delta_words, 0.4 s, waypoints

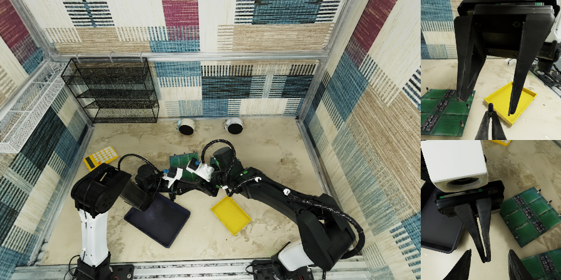R -51 740 405, -72 64 26, 32 -2 95, 42. L -66 772 402, 100 0 -6, -6 -2 -100, 3. Camera 884, 0 77 63, 100 1 0

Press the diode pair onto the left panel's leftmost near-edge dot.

R down 7 near 4 tipnear 2 close 2 L right 0 tipaway 0 close 3
